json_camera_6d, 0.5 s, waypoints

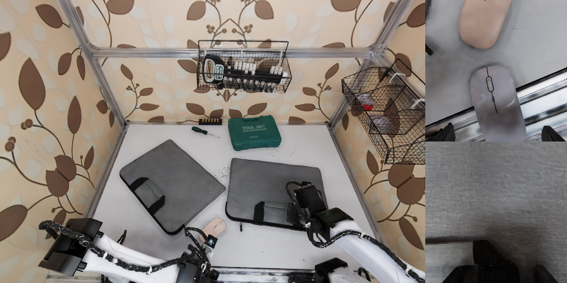R 322 270 807, 11 21 97, 98 13 -14, 62. L -43 399 678, 8 28 96, 89 41 -20, 74. Camera 853, -2 -64 -76
{"right": {"position": [0.322, 0.270, 0.807], "rotation": [0.155, -0.969, 0.192, 0.982, 0.130, -0.139], "gripper": 0.062}, "left": {"position": [-0.043, 0.399, 0.678], "rotation": [0.447, -0.869, 0.211, 0.891, 0.410, -0.197], "gripper": 0.074}}

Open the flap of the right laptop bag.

{"right": {"position": [0.323, 0.264, 0.811], "rotation": [0.145, -0.976, 0.165, 0.984, 0.124, -0.130], "gripper": 0.062}, "left": {"position": [-0.061, 0.450, 0.662], "rotation": [0.163, -0.976, 0.147, 0.980, 0.143, -0.134], "gripper": 0.074}}
